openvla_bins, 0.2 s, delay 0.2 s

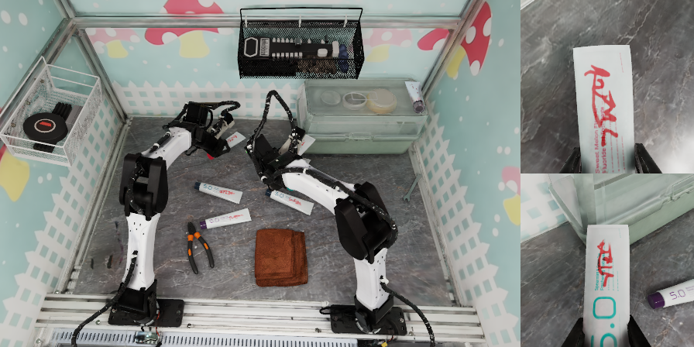R 101 -49 1004, 39 -28 88, 85 47 -22, 29. L -134 -95 1152, 43 13 89, 71 56 -42, 33. Camera 970, 0 -56 -83

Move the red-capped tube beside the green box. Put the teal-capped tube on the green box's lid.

139 126 114 129 125 129 49 137 129 128 129 126 126 55
